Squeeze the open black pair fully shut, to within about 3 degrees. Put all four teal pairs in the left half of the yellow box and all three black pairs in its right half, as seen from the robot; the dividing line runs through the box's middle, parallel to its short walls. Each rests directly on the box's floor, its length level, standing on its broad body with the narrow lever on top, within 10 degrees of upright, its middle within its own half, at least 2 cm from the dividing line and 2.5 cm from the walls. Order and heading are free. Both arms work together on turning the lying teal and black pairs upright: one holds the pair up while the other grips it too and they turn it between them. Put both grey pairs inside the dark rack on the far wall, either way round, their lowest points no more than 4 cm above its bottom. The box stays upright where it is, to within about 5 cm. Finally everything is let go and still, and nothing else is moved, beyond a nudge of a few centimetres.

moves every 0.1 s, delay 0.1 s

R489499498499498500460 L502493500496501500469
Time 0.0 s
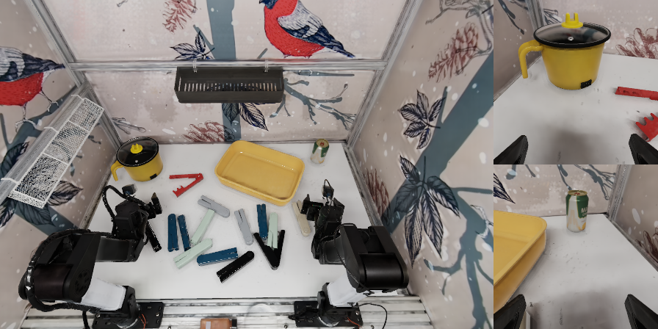C549 R573696377518527594598497482091 L403695377476530592597499526091

R478499496498497500460 L505485501492502500469
R467496493497496499475 L506472497490503500485
R461493491497496499494 L506466493488503500500
R468494490496498500500 L506479487486503500500
R470495490495499500500 L505487485482503500500
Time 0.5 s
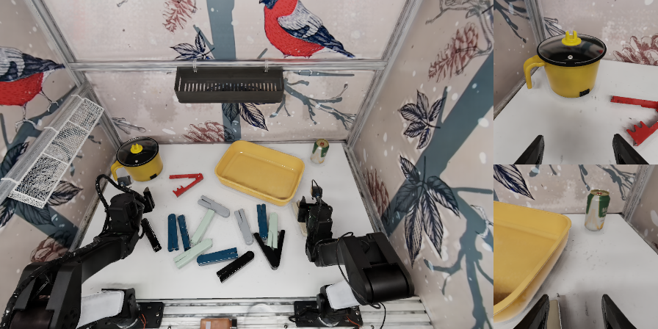C549 R561695375510530595599496491047 L404682377477534591597499525061

R470495491494500499500 L503488484479503500500
R465491492495499499500 L502478485481502500500
R464490492495499499500 L501469488483502500500
R465491491495500499500 L501470489483503500500
R466491491495500499500 L500472490483503500500
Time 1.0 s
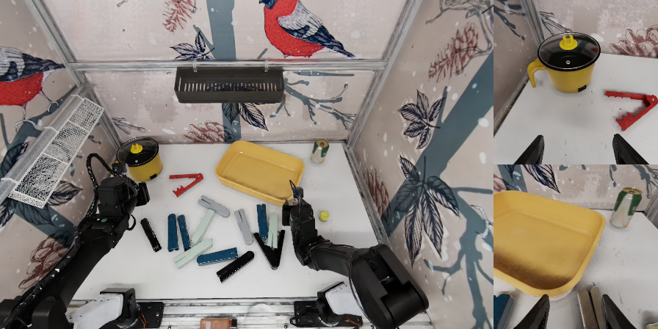C549 R544693371502536593600494500047 L405670374480548585598502522061

R465490490495500499500 L499473490483503500500
R466489491496500500500 L498475490483503500500
R465488491496500500500 L498475490483503500500
R465489491496500499500 L498478486485502500500
R464491491495500499500 L499481482486502500500
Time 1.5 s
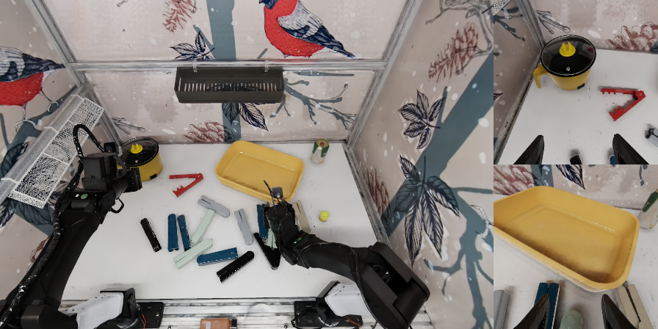C549 R527689367495541591599493509047 L405655374483561578598504519061

R465494490495500498500 L499485478487502500500
R465495490495500498500 L498492483490502500500
R464494490495499498500 L498499488493501500500
R463494491495499498500 L499504493495501500500
R463493491495499498500 L499502496497501501500
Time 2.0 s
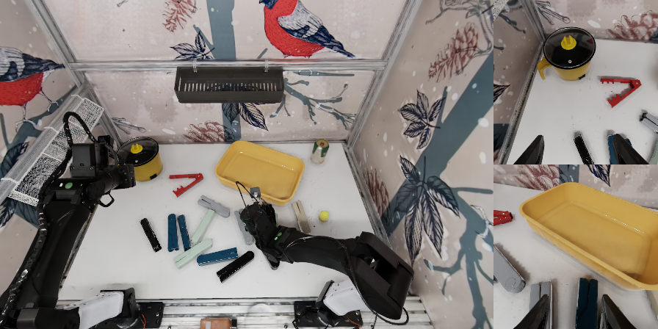C549 R509687364489547587598492517047 L405649369484568571598505517061

R463494490495499498500 L499499498
R463495489495498498500 L498497499
R463496489496498498500 L498496500
R462496490496498498500 L499496501
R462496490496498498500 L500496501
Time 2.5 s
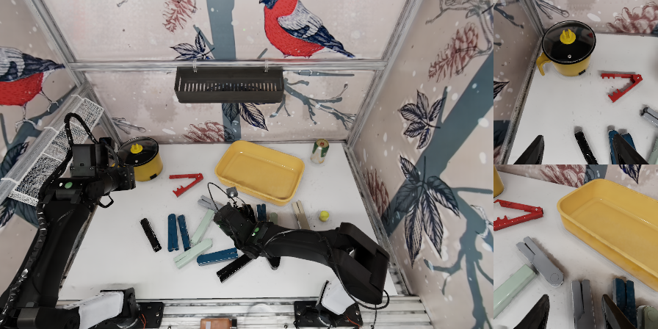C549 R491685360483554583596492525047 L405650368485570570599506516061

R461496490496497498500 L500498501
R461497489496497498500
R460498489495497498500
R459500488495496498500
R458501488494495498500
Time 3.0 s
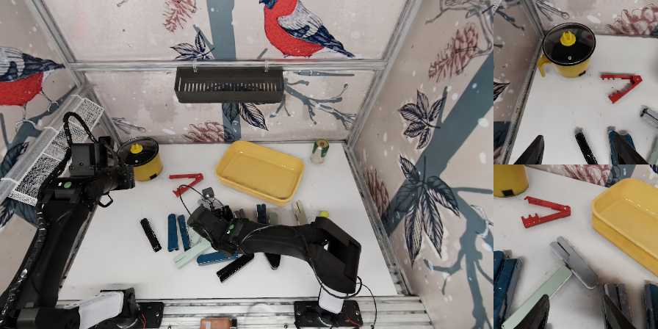C549 R474684357478558579595493532047 L405649368485570570599506516061

R458503486494495497500
R458504486494495497500
R458506485494494497500
R459507485494494497500
R458509486494494497500
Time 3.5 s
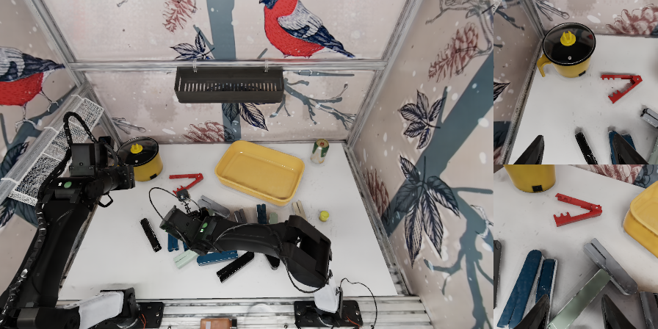C549 R455685353473563573592493539047 L405649368485570570599506516061

R458510486494494498500
R458511485494494497500
R459514485493494497500
R459516485493494497500
R461519485493494496500
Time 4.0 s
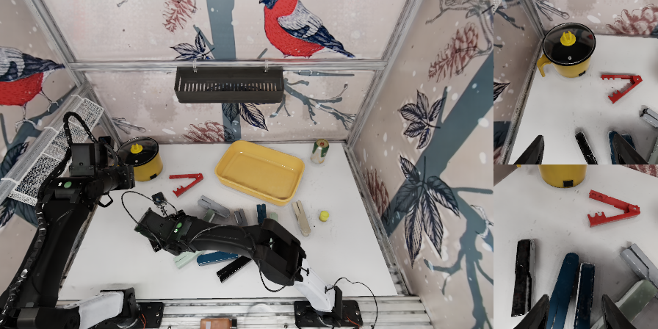C549 R437687350467567566588496547047 L405649368485570570599506516061

R465524486494494496500
R470525486494494496500
R476525487495494496500
R479521489496495496500
R487514491497496497500
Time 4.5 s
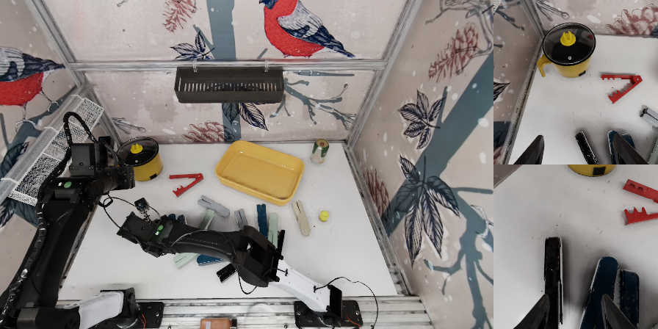C549 R423695347464572560585498553047 L405649368485570570599506516061

R492513493498497497500
R496514494498498497500
R494515496499498497500
R494516497499498497500
R496516498499498497500
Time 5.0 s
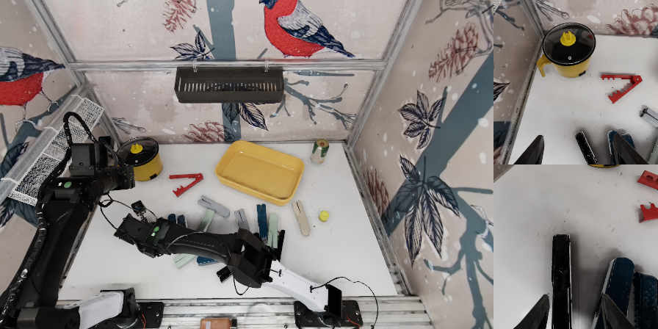C549 R420699347463574557584499555047 L405649368485570570599506516061

R497514499499498498500
R496512500
R496511501
R496510501
R497507501
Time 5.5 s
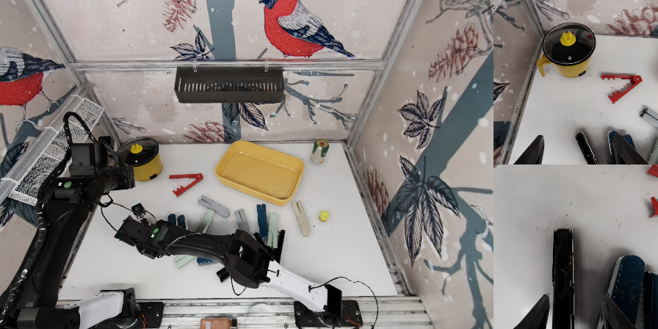C549 R419703346464575555583499556047 L405649368485570570599506516061

R497503502
R497501502
R497501502
R497501502
R498502501
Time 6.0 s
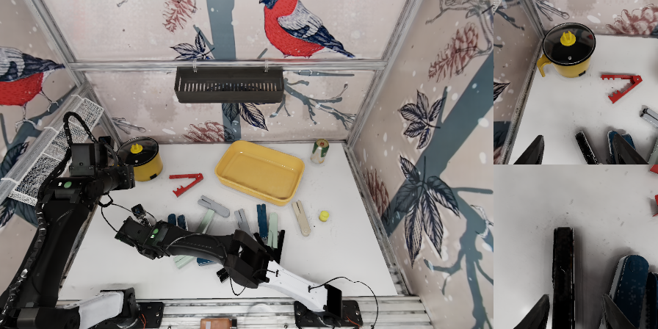C549 R419704346464575555583499556047 L405649368485570570599506516061

R500502501
hold
hold
hold
hold
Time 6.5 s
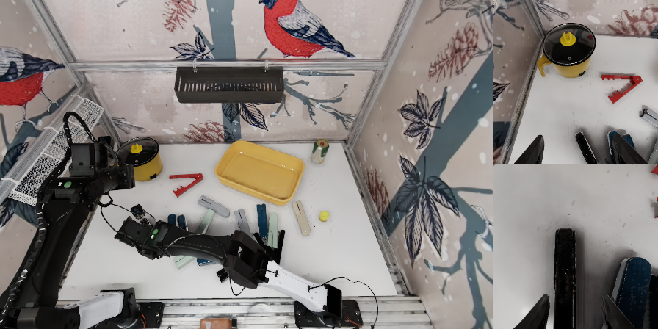C549 R418704346463575555582499557047 L405649368485570570599506516061

R496500498501499500506
R491500495503498501506
R487499495504498502500
R485498494505498503500
R487505499505499503500
R490513503504500502500
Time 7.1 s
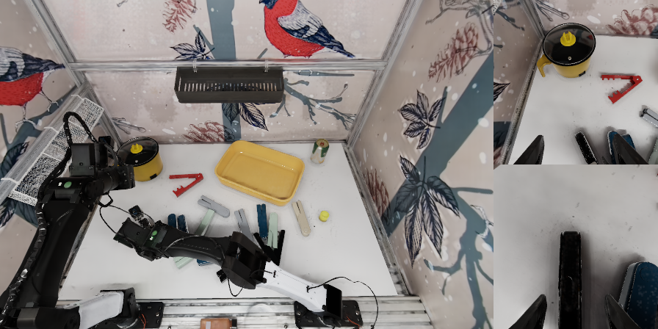C549 R415705346461573556581499558052 L405649368485570570599506516061

R492521506
R494528507
R495526507
R496519507
R496506505
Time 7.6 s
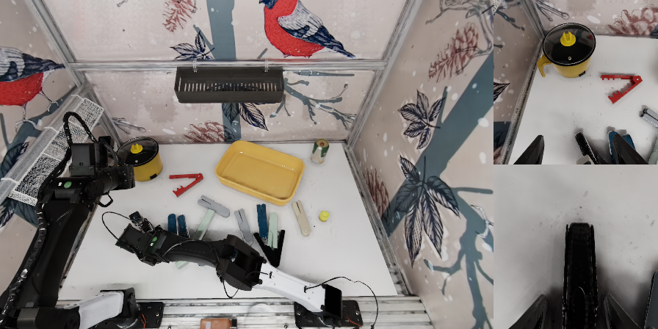C549 R413715347461572557581498559052 L405649368485570570599506516061

R498502504
R500502503501500500487
R501502503500500500487
R501503502500500499484
R501503502500501499491
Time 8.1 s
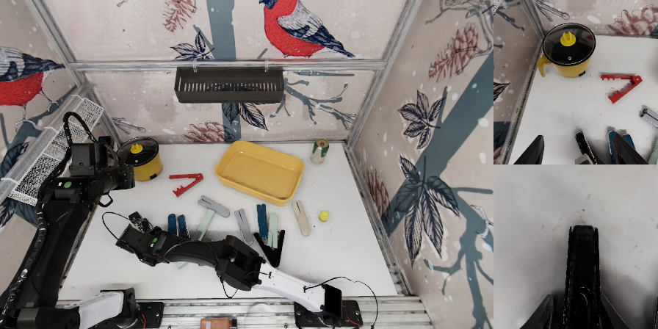C549 R412715348459571557581499559037 L405649369485570570599506516061

R501503501500501499487
R501502501500500499491
R503502500500500499481
R503502500500500499482
R503493500500500499483
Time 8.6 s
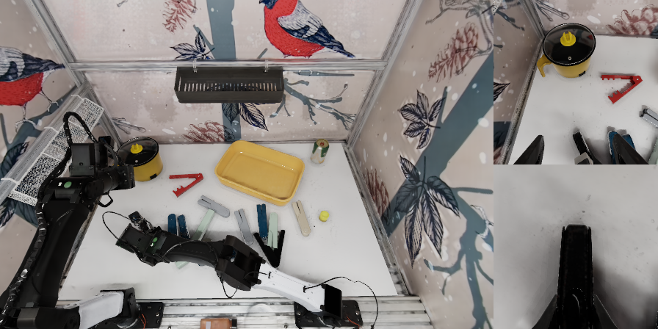C549 R411715348459571558581499559026 L405649369485570570599506516061

R503485500
R506476504500502499490
R509467509500503499490
R516465520500506501490
R525468528500508501490
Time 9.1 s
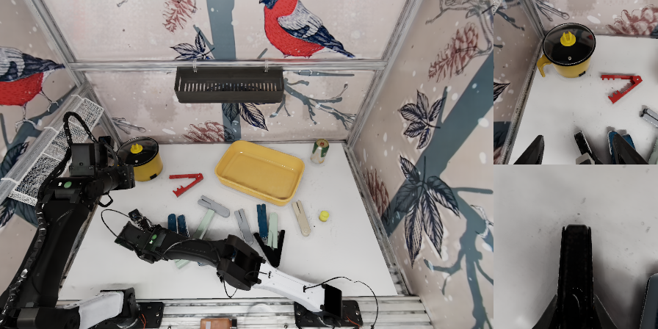C549 R413712349461572558581497558026 L405649369485570570599506516061

R532471531500510501490
R533459531501511504490
R531448529503511507490
R530446527504512508490
R529446526504512509490
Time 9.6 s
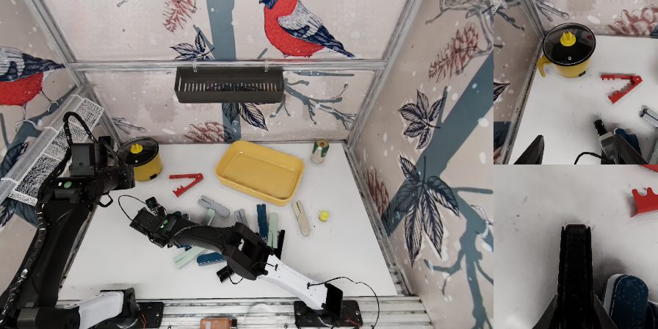C549 R427712360473576559587493549026 L405649369485570570599506516061

R530447527504512509490
R531449527504512509490
R532450526505512509490
R533451525505512509490
R533452523505511509490
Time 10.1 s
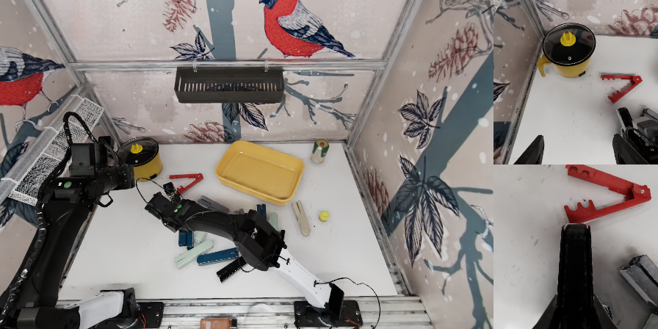C549 R441704370481576563592492537026 L405649369485570570599506516061

R533452523505511509490 L505504501498498498500
R534453523505512508490 L511508502497496497500
R535455523505512508490 L515512503495494496500
R537458522505512507490 L519518503493492495500
R539461521505512506490 L519520502491488494500
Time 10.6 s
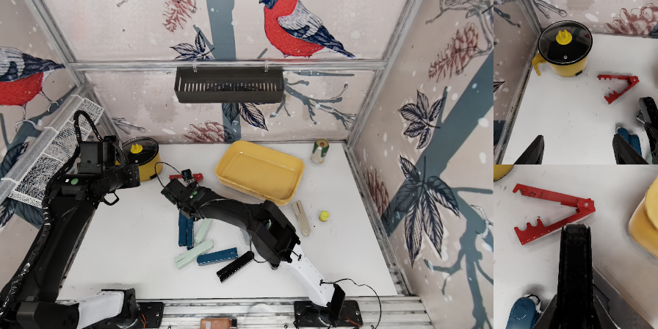C549 R456698379489575565597493525026 L408651370485571568598504517061

R539462521505512506490 L520523502490486493500
R540464520505512506490 L520524501489485493500
R541465520505512506490 L519524500489484492500
R540466520505512506490 L519524499489484493500
R540468520506512506490 L520524498488483493500
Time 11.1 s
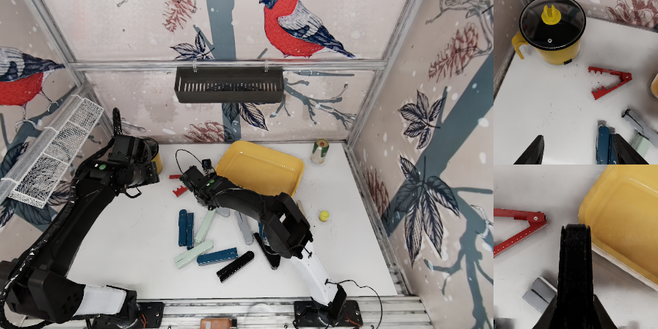C549 R472694387498575566599493511026 L419659374484579558596498529061

R540470520506512506490 L521525498488483493500
R541471519506512506490 L521525497488484493500
R539472521506513506490 L520526496487484494500
R539473521507513506490 L520525496487484494500
R539474520507513506490 L521525496487484494500
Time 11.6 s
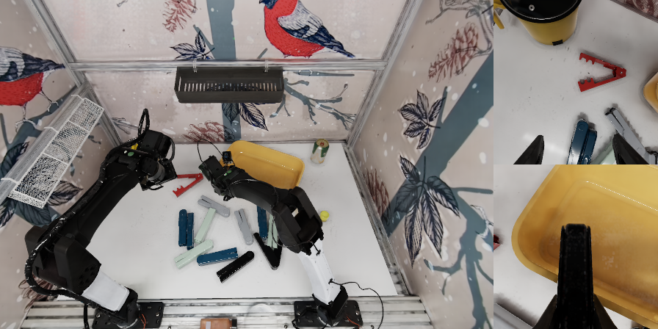C549 R489694396508575566600493497026 L430667378484587546589493545061

R540477519507513505490 L521526495486484494500
R540478520507513505490 L522527493485485493500
R539479520508513505490 L523527493485485493500
R539481519508513505490 L523528491485486493500
R539482518508513505490 L523528491484486493500
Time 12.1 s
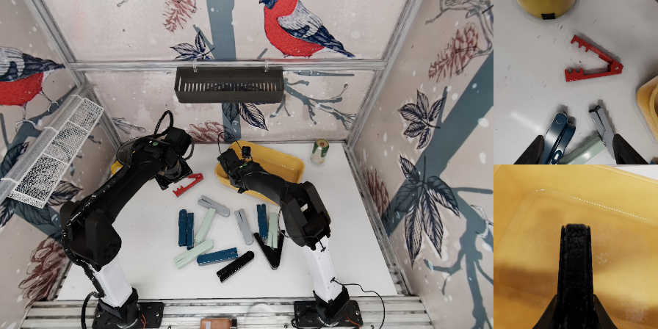C549 R506696403518575563598492481026 L440675382485593534580491560061

R538483518509513505490 L523528491484486493500
R538485518509514504490 L523529491484486493500
R539487517509514504490 L523530489483486493500
R538488516508514503490 L523530488483486494500
R538492513507514503490 L521531488483486494500
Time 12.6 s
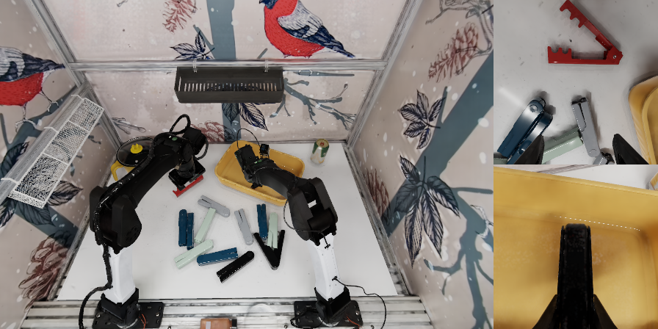C549 R523699409527574561594493466026 L450684386491597522568490572061

R535493510507513502490 L518530487483487494500
R530496507506511502490 L514528485483489495500
R524496505506509501490 L511524485485490496500
R515493504506507502490 L506517483487493498500
R510493504506506502490 L503517483488494499500
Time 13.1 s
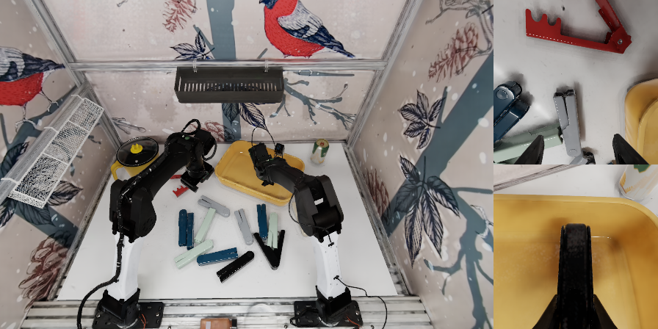C549 R536702412535573558589494454026 L458692388498599512557491582061

R507493504505505501490 L501517483489495500500
R506495504505504501490 L500519484489496500500
R507496503505504501490 L498519485489496500500
R507498503504504501490 L498520486490496501500
R507499503504504500490 L498521486490496501500
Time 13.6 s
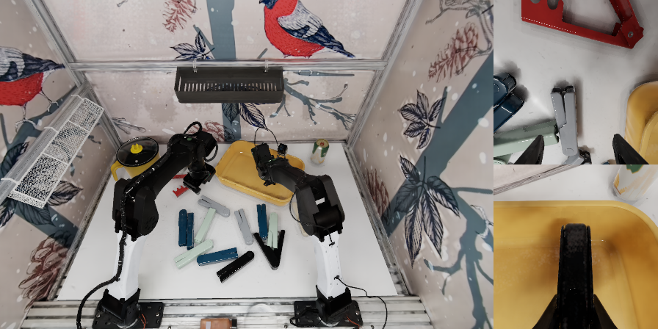C549 R538702413536573558587496452026 L460695387501600508553493584061

R507498503504504501490 L498521486490497501500
R506499503504504500490 L497520485489497501500
R504499502503504500490 L496518484489498502500
R503497502503503500490 L495516484490498502500
R502496502503503501490 L494513484491498502500
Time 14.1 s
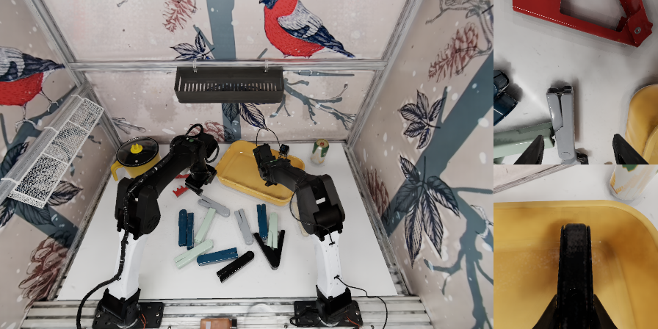C549 R540704413537572558586496450026 L461698388502600506551493586061

R502494502504503501490 L494511484491499502500
R502494502504503501490 L494511484491499502500
R502494502504502500490 L494509485492499502500
R501495501 L494508488493499502500
R501496500 L495506492495499502500
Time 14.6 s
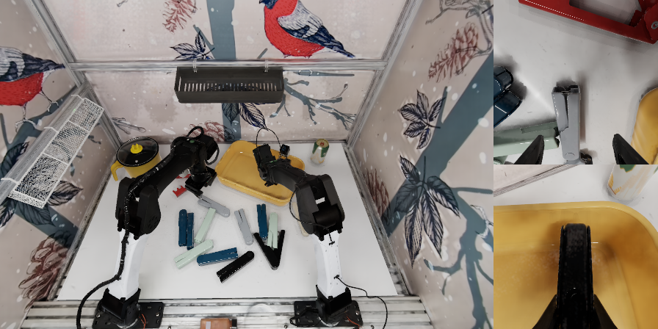C549 R540704413538571559585497448026 L461700385501600502551498586061

R500495500 L497503496
R499495500 L498500499
R499495500
R499495500
R499495500 L500499501
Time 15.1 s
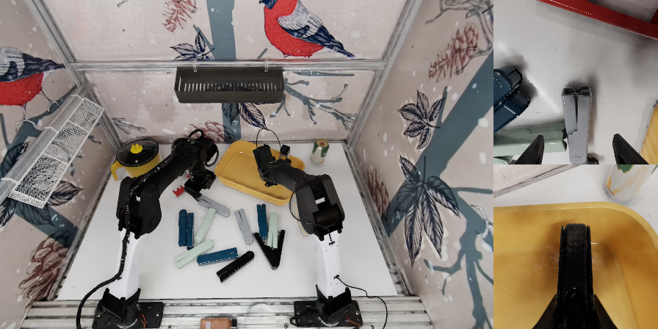C549 R541704413539571559585497448026 L460701384500600498550502587061

R499495500 L501499501
R500495500 L500499501
R500496500 L500499501
R500496500 L501499501
R499497500 L500499501
L500499501
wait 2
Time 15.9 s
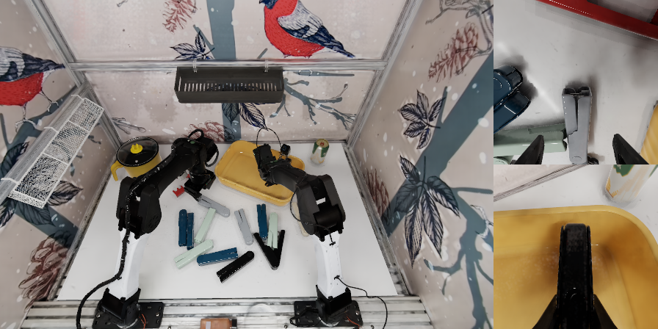C549 R541703414539570560585498448026 L460701384500600498550502587061

hold
L497499499501507500460
L495499496501515500460
L490498493501521500460
L487493492503524498479
R495504502499494500490 L486488493505526497495
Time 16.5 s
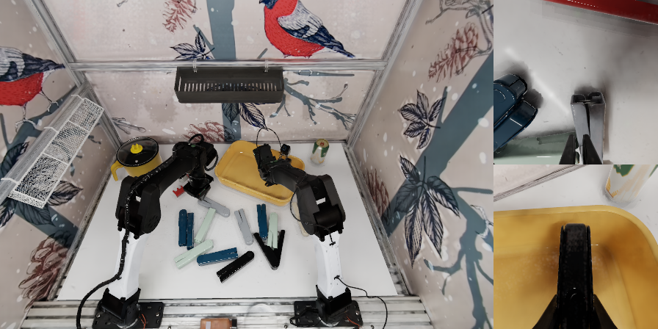C549 R541703414539570560585498448026 L457706380498600493561507579000

R491508504499488500490 L486488494506527497500
R491516504499489501490 L487491495506528497500
R490521504500491502490 L488496495505528497500
R492524505501494502490 L488498496505528497500
R494529505501496502490 L490498498505528497500
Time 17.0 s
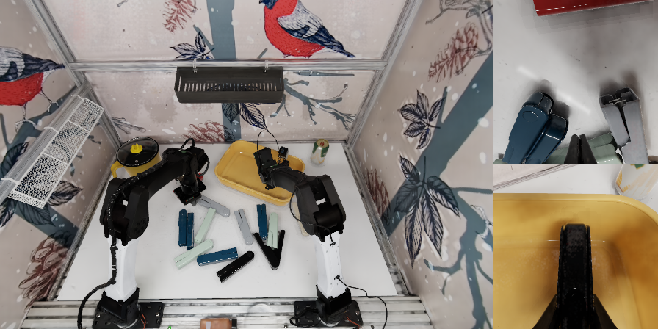C549 R539706413535570562589496454026 L450707374498600493580505559000

R495530505500497502490 L492496500506529497500
R495532504499497501490 L495495501506529497500
R496530503497497501490 L498498503506522497500
R496527501496497500490 L500501506506514498500
R497523500496497500490 L502503508505508498500
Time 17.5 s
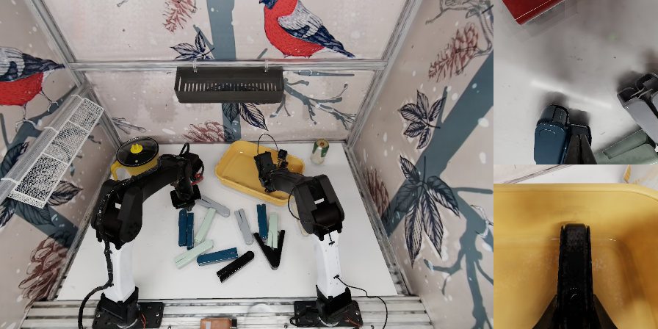C549 R539710414534568565589499455026 L447710371499600494594503534000

R497521500496497500490 L502503508505505498500
R497521500496498500514 L502505508504503498500
R497522499496498500509 L501508506503502499500
R498518499496498500507 L501508505503502499500
R498509499497498501500 L501510505503502499500
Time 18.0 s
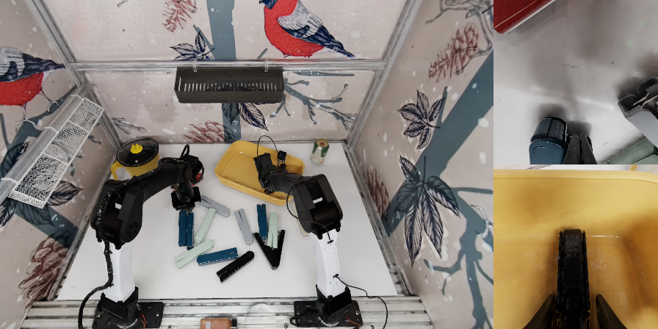C549 R538713414533569564590498456035 L447713372500600497595501530000

R499493500 L500507504
R499485499 L499504505
R499472499 L494501504
R499459499 L489500503
R500445500 L486499501
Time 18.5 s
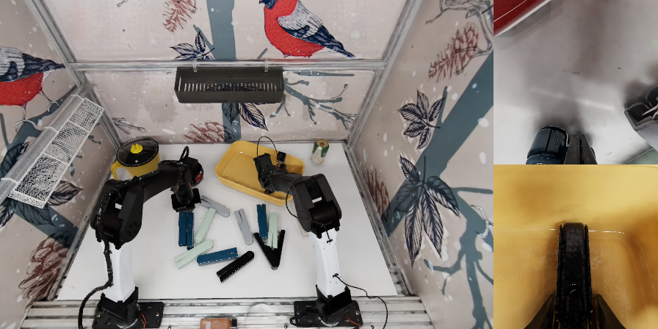C549 R538714414533571562590497457035 L446716372500600497595501530000

R500434500 L486496502
R500443500 L492493503503502499500
R493449492501498501500 L492492502503502499500
R485456484499496500500 L492492500503502499500
R482459481498495500500 L491492499503502499500
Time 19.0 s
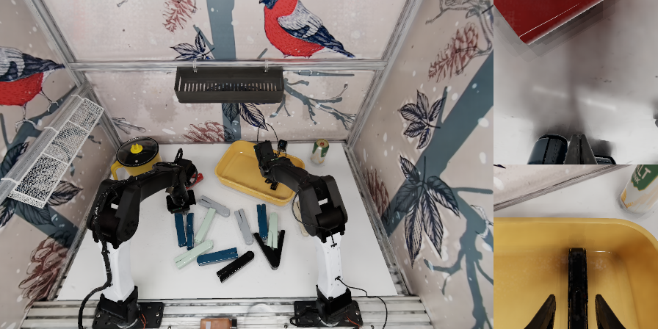C549 R538698415532571563590498457035 L441717371500600496595501531000

R471460477499494500500 L491492498503502500500
R463464473500493501500 L492492499503502500500
R461469469499493501500 L492492499503502500500
R462474468500494502500 L493492501503502500500
R465476468500495502500 L494492501504502500500
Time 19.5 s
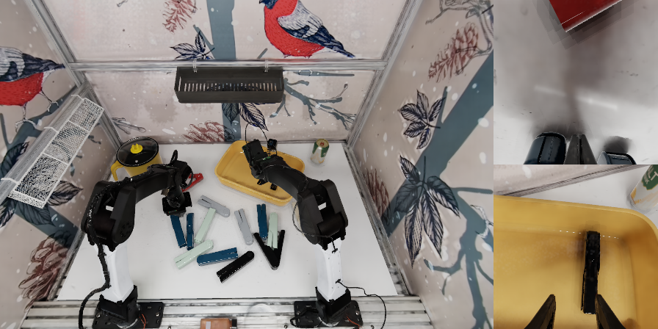C549 R526691407526573563594495466035 L437717369500600495595502531000

R467477468501495502500 L495492502504502499500
R467480467500496502500 L498491502504502500500
R467483466500496501500 L501491504503502500500
R468486466500496501500 L504491505503503500500
R469485466500496500500 L505484505503503500500
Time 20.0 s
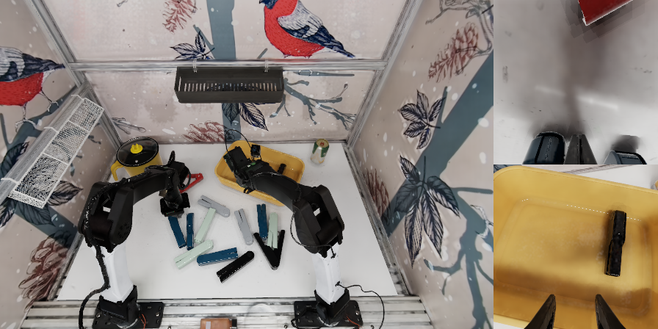C549 R510689397518575564597496477035 L436717368500600495595501531000

R470485467501497500500 L505478505504503500500
R471484468501497501500 L505472506504502499500
R470483469501497501500 L506464506505500499500
R469483471501497501500 L507458506505499499500
R468484472502497501500 L507456505505497499500
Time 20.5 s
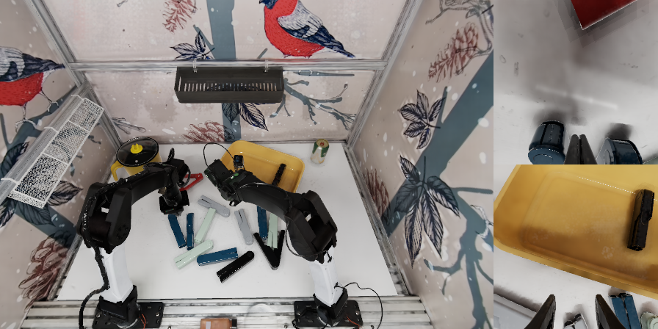C549 R495689384512577563599496486035 L436713368500600496595501531000

R468489472501497501500 L497453505506493499540
R469496471500497499500 L486453505507488499540
R469500471499497498500 L479451506508485499540
R469502472499497498500 L470454508509483498521
R470503471499497498500 L466457510509483499512
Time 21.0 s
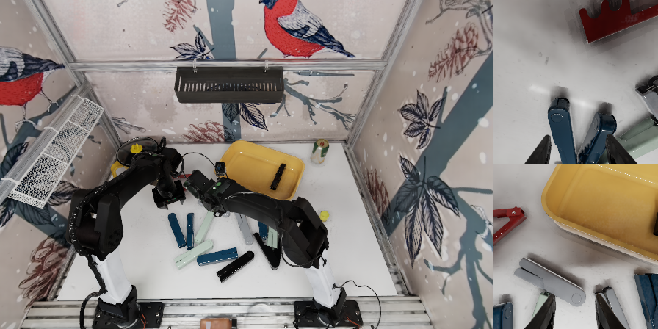C549 R478688373503577563600498496035 L432697371502600504590497544058

R470502472499497498500 L464461509509483499500
R481500480 L476470507507489499500
R480502480500498498500 L480471507507490499500
R479504478500498498500 L481470507508491499500
R471505475500496498500 L477466509509489499500
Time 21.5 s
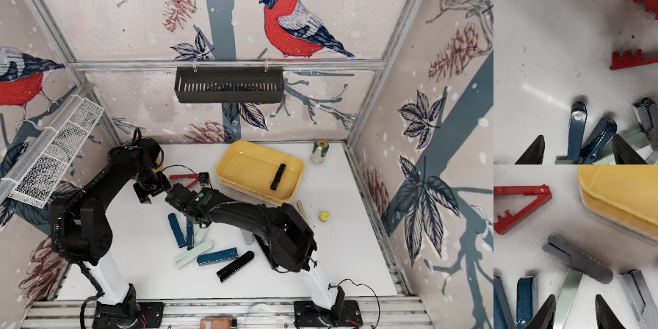C549 R468690365500578562600498502035 L421690373502600508581494558060

R468508473499495498500 L483470507508492499500
R472509475499496498500 L492476505507496499500
R479508479499498498500 L500484503505499500500
R485507483499499499500 L502486503504500500500
R490504487 L502487503504500500500
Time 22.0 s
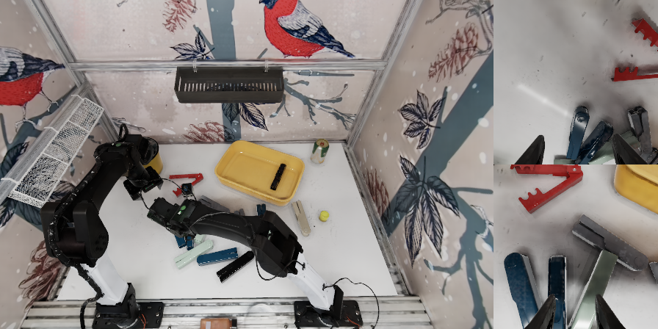C549 R455694357495579561599498510035 L416685374501599512576492564060

R494505490500499499500 L502487504504500500500
R494507493 L502488504505500500500
R495508494 L501490503504500500500
R494511494499499499500 L500495502
R494511493 L500499502
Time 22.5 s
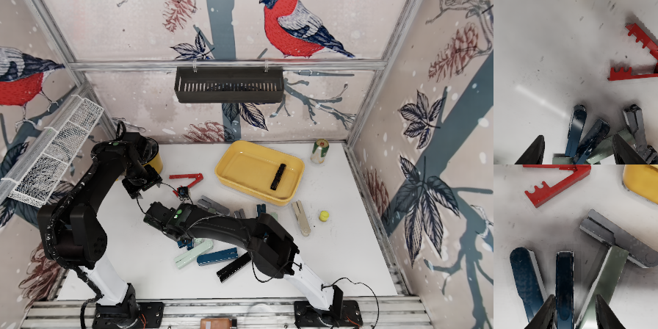C549 R453696356494579561599499511035 L416682374501599515576489564060

R494511493 L500501501
R494510492499498499500 L500502501
R494508492 L500502501
R496506492 L500502501
R498505492
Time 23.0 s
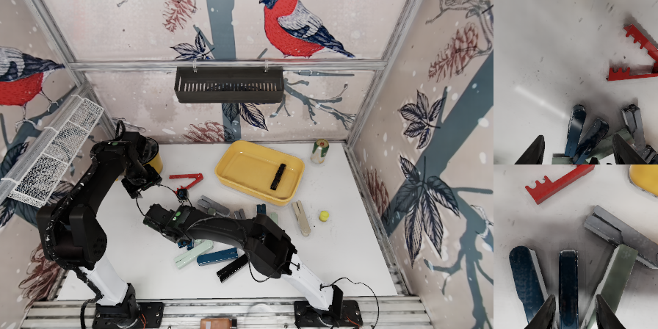C549 R451699356494579561599499512035 L416681374501599516576489564060

R499505493
R500506492
R500506492
R500505493
R501505495
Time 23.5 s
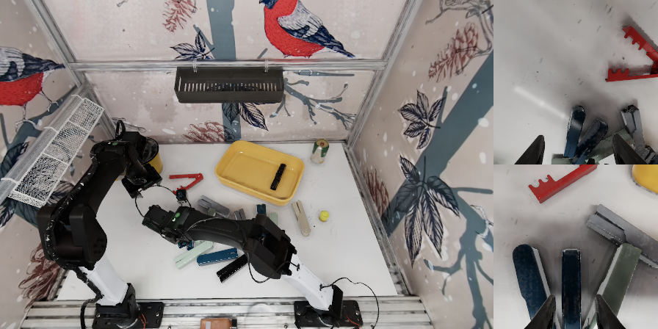C549 R451699355493579561599499512035 L416681375501599516576489564060

R503504498
R503502500
R503500500
R502500500
hold
